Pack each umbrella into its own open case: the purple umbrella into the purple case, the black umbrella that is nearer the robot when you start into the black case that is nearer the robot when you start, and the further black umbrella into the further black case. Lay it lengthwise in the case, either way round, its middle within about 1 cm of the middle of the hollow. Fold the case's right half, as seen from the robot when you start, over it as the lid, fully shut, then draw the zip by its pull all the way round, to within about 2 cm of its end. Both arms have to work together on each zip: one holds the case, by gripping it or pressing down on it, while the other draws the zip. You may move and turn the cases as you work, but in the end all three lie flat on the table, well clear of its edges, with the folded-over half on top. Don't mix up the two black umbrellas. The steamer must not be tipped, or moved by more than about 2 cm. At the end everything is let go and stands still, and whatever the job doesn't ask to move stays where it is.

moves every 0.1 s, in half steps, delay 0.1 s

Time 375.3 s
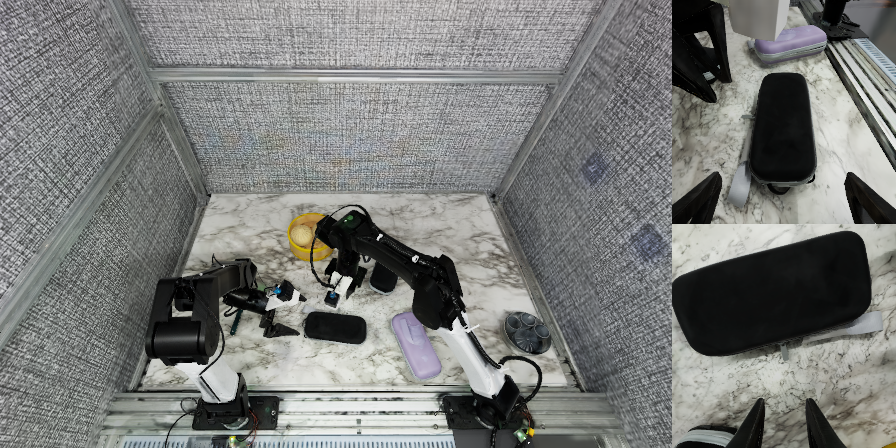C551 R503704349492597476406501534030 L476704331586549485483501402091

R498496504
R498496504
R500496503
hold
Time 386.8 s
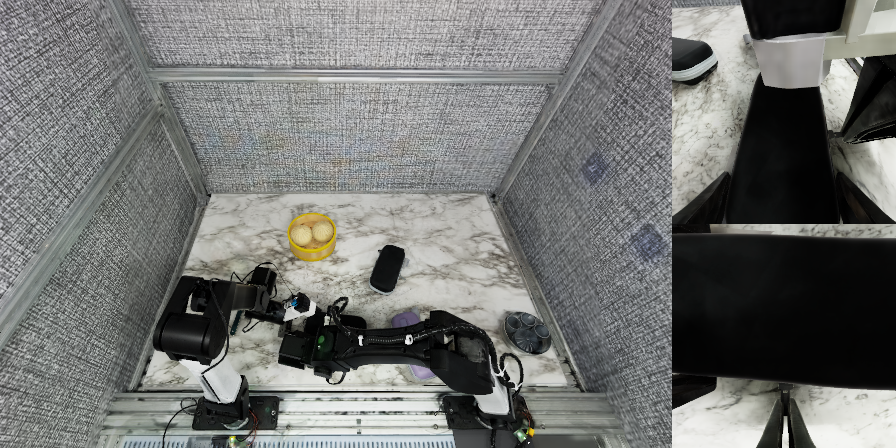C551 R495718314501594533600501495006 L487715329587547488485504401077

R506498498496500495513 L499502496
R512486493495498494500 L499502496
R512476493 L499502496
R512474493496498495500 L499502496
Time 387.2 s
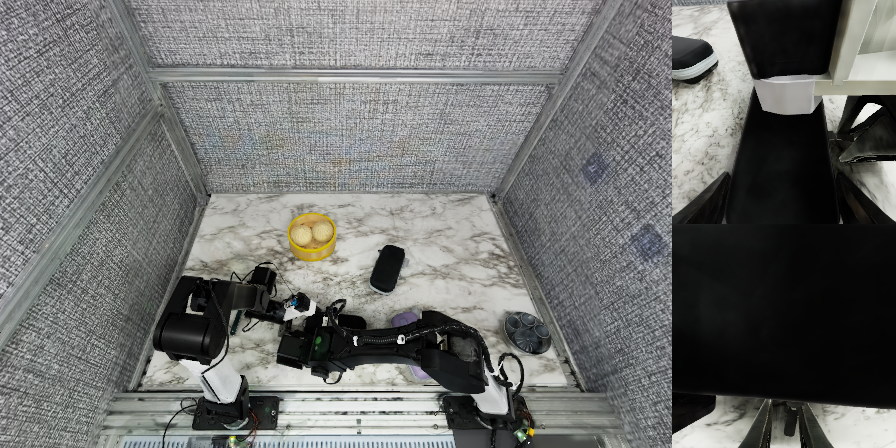C551 R494721314501594533600501494019 L487715329587547488485503401077

R513444481496498495500 L499500496497502502516
R514414468496498495500 L499500496497502502516
R530396460504478502500 L501500494497502502513
R548388455510458507500 L512478496499502488500
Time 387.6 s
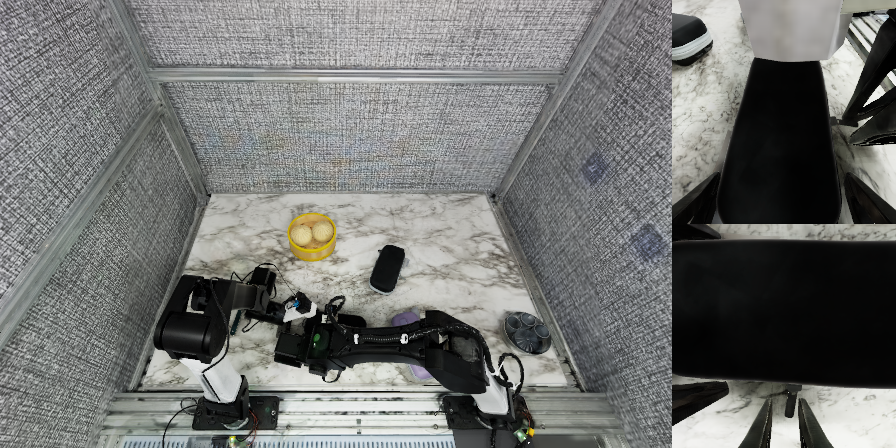C551 R494715314501594533600501494019 L484719329583554488486501401091

R564412468519440509500 L513474498499502486500
R557442493525428511500 L513474498499502486500
R543474521529424513540 L506446498501502487500
R529488533532420516540 L496420501501502487500
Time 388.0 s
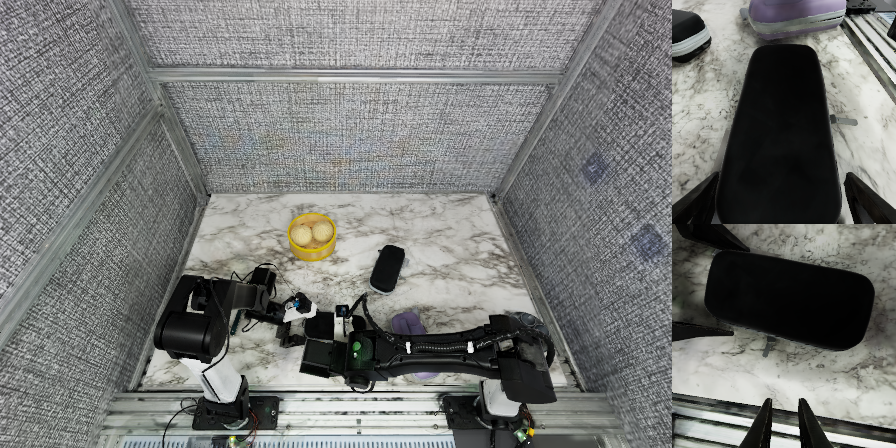C551 R504702308486592537598507520027 L484719329583554488486499401091

R519486543533418521540 L493406498500494490500
R510480545533416525534 L491408494500486493500
R503476538533412528526 L500434470491464502500
R498476531531408529510 L505462459480444510500
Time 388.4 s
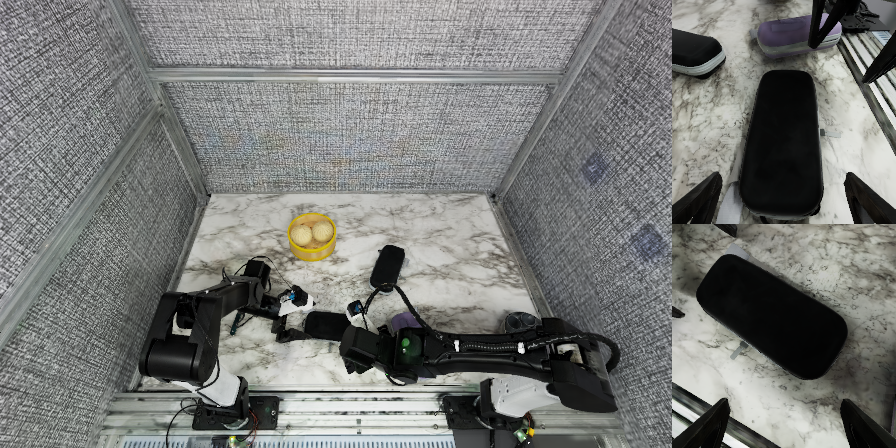C551 R513703316468586540585507552086 L483707329584554492490500400091

R497478527533406528500 L508484454473428517460
R497476522533402528500 L511486472473420520460
R497474517534400530500 L511486487473412520460
R498472511535398531500 L505488489471406521475
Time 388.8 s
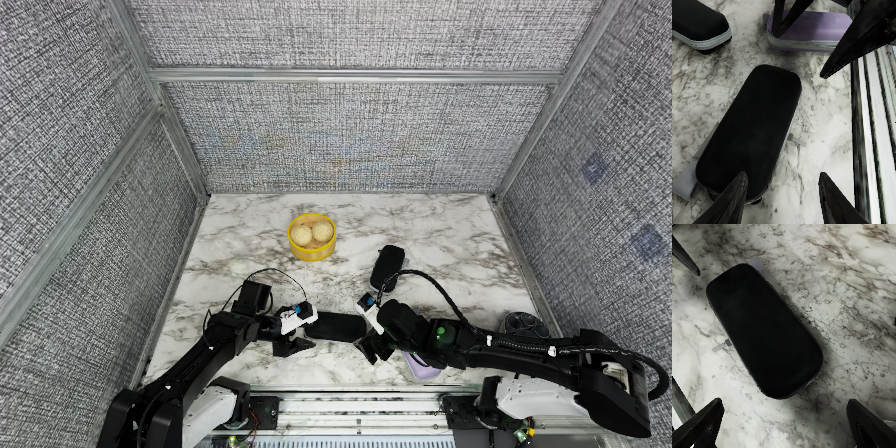C551 R519703324447577535561507579091 L484704317576564508519490402048

R484482499531406529500 L499494488469402522484
R473492490529414529500 L492500489468398524496
R450514479521434522500 L491500494472392526500
R441536477515454517500 L494486505478390524500
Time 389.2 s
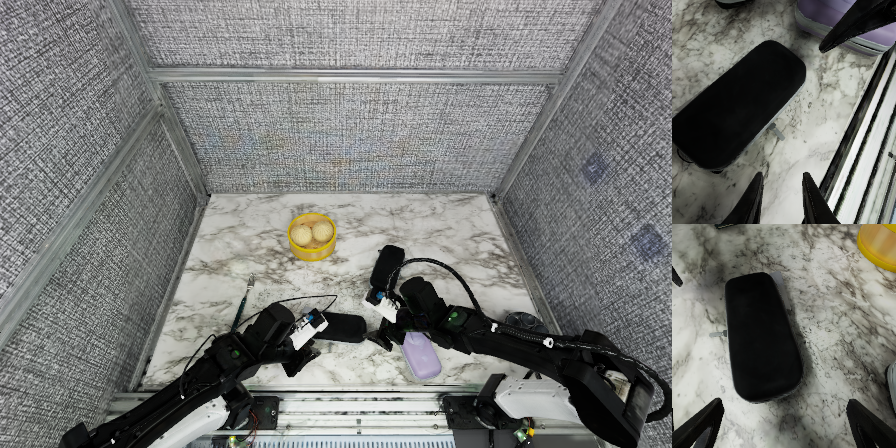C551 R521703330431569522531501595091 L487704307558578521553483417028

R450522479511470515500 L506482515485390521500
R464502482508480514500 L514486519487392517500
R478482487508486514500 L527492523491398514500
R484484485507488512500 L537496520491404512500
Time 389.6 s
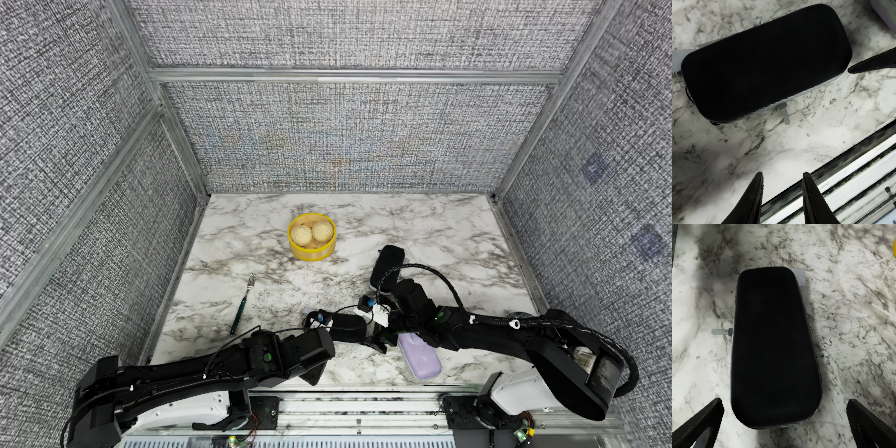C551 R516709329428567516521499598091 L489705304527591530586491450028

R486488481504488509500 L547498517490410510500
R489492478502488509500 L553500515488414511500
R491494482500490507500 L537500510494438505500
R496494488501492504500 L518496504499462498500
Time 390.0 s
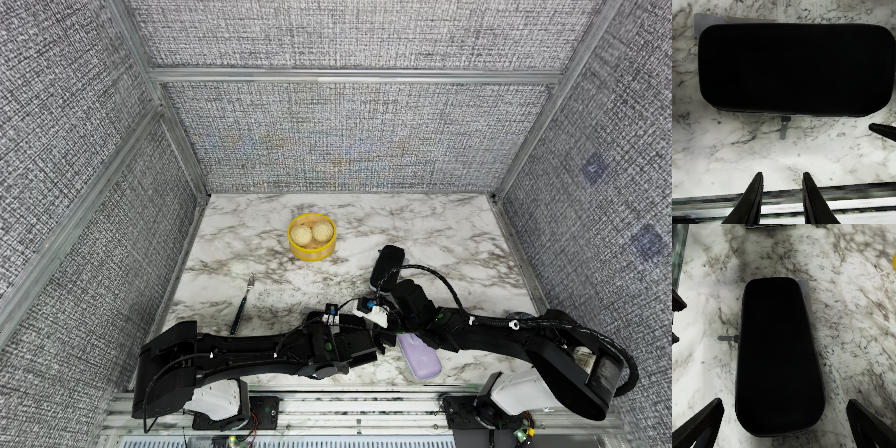C551 R514708328425564515518498598091 L497707307503595530599500490028

R498494494 L499494498502482496500
R499494498 L500492500504492495500
L508492501504496495500
L510492503504498495500
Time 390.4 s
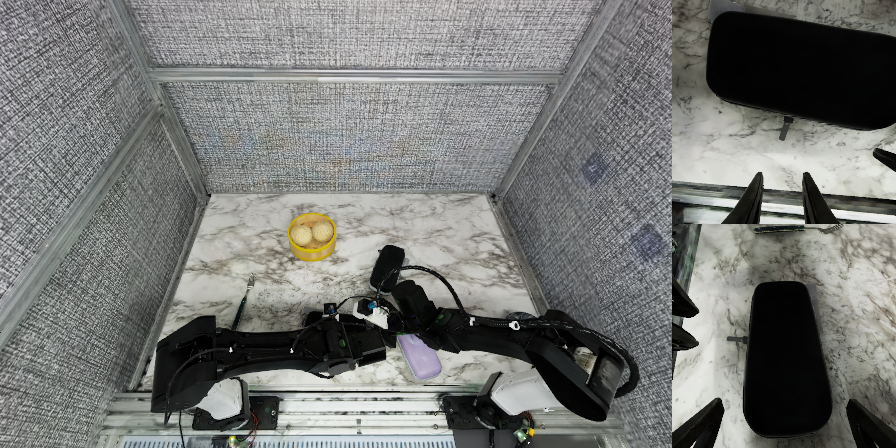C551 R514707327424563513515498599091 L497707307498596529600502502028

L510492503504500495500
L508492504504502495500
L510492503504502495500
L508494504
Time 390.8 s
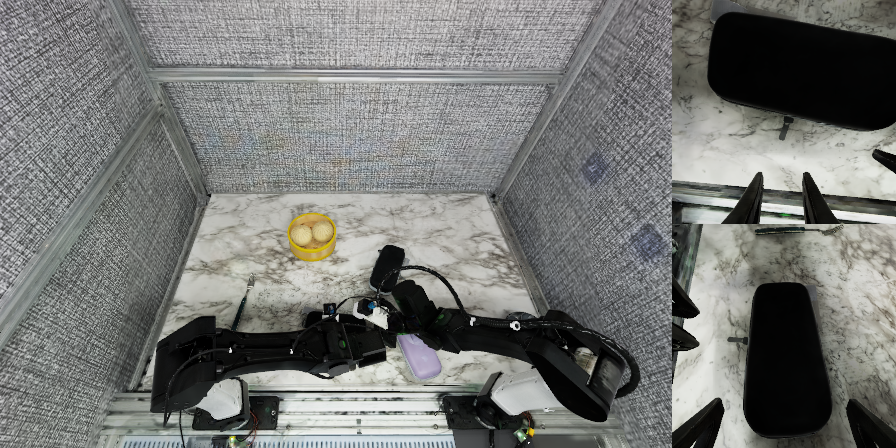C551 R514707327423563513515497599091 L498707307498595530600501503028

L510496503
L507498502
L506498501
hold
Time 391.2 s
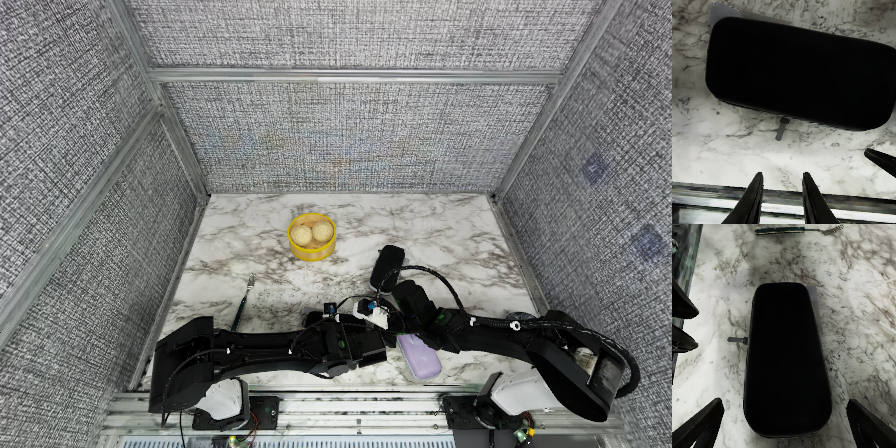C551 R514707327423563513515497599091 L498706307500595531600500502028

hold
hold
hold
R496506505500496500500 L495520506498508501500
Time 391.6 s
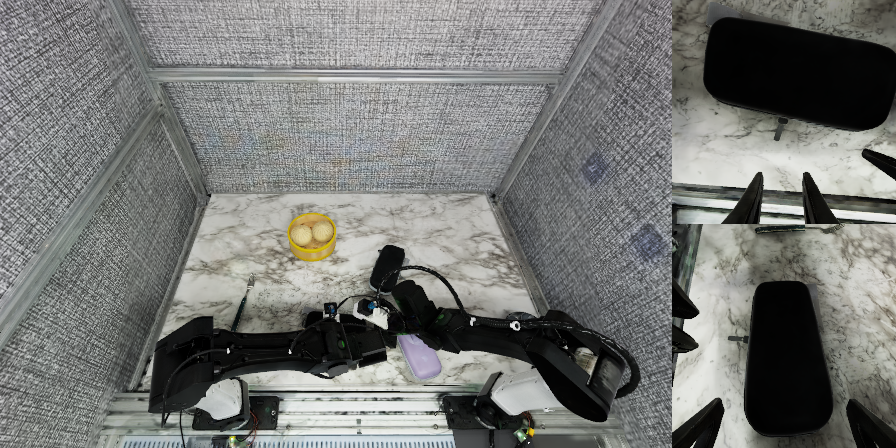C551 R514707327424563513515498599091 L499706307500595531600499502028

R492512509500492500500 L488536511498514501500
R490514507500492500500 L485538511498512501500
R486522508500494500500 L484544509497508502500
R483522507 L492542509
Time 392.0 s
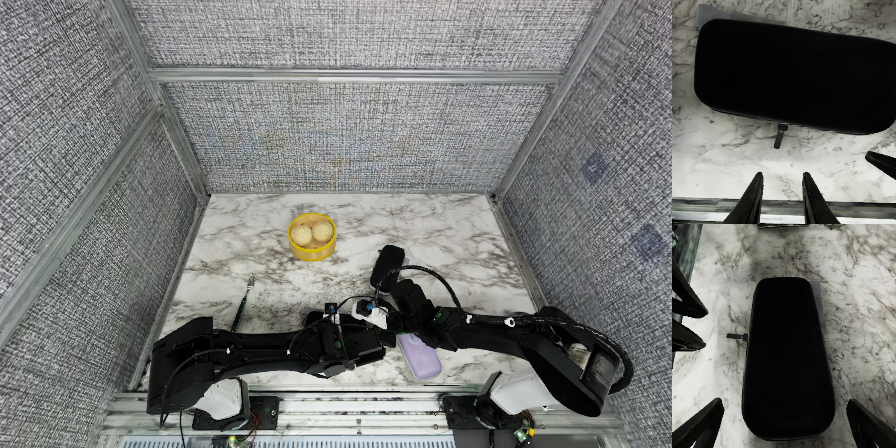C551 R514709327424565510512498599091 L498710309502595531600499497028

R480522507 L494544509
R480518507 L492544506
R482510506502498506500 L491540502495502504500
R485506503 L488540501495502506500
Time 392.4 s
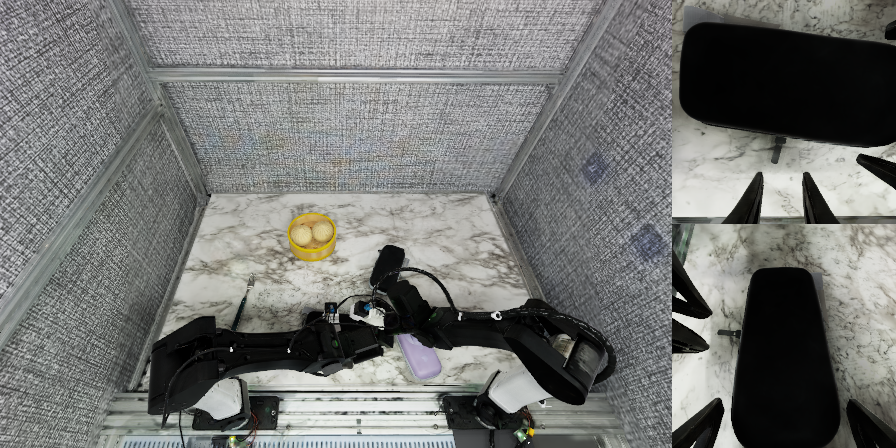C551 R513713328424565510512498599091 L498712311504595532600497496028

R488504501 L486540501493500508500
R492504499 L486542501493500508500
R493506498 L484544499493500508500
R495508496 L483540497493500508500
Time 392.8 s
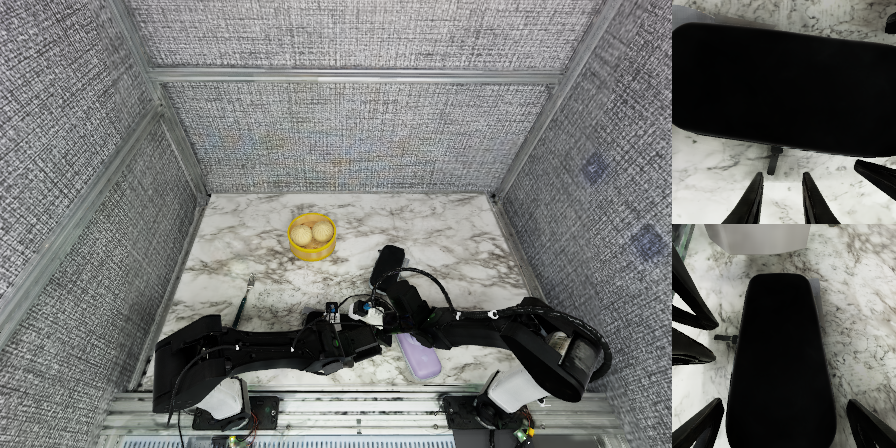C551 R512712329423563511512497599091 L499714312505594533600497495028

R495506496 L485534496493500508500
R495502496 L484530495493500508500
R498500497 L482528493493500508500
L482528493493498508500
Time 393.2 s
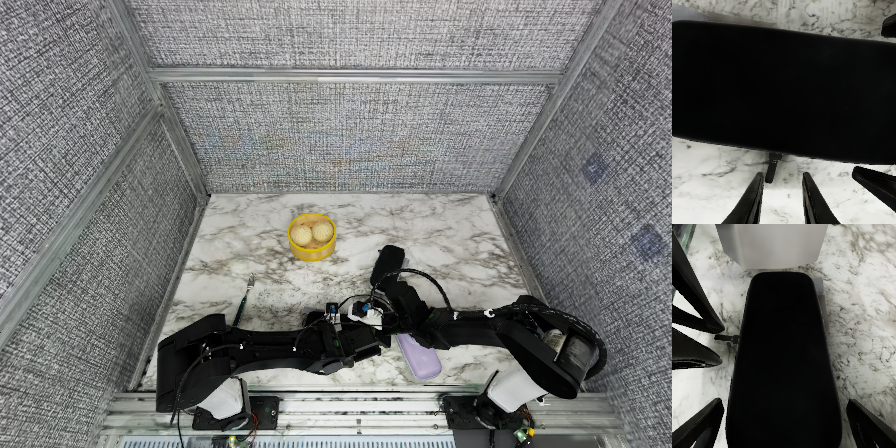C551 R511713328423563510511497599091 L499716312505594533600496495028

L481528491493498508500
L484524492493498508500
L491512494495500504500
L498504497
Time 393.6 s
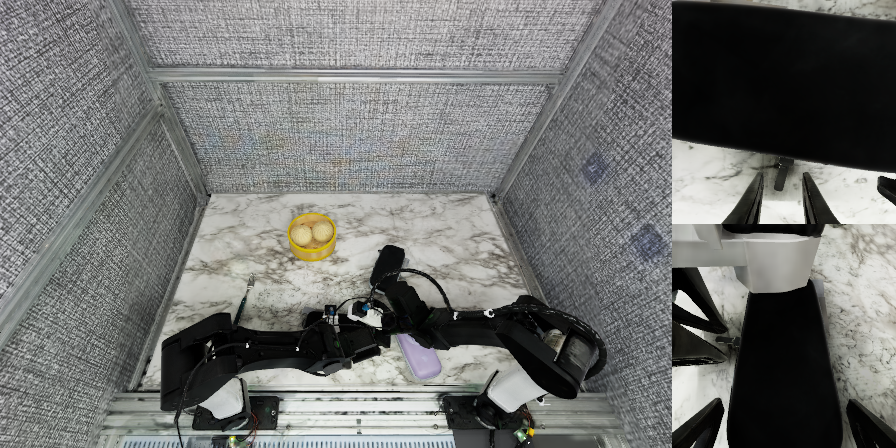C551 R511713328423563510511497599091 L497719312502595531600500495028

hold
hold
hold
hold
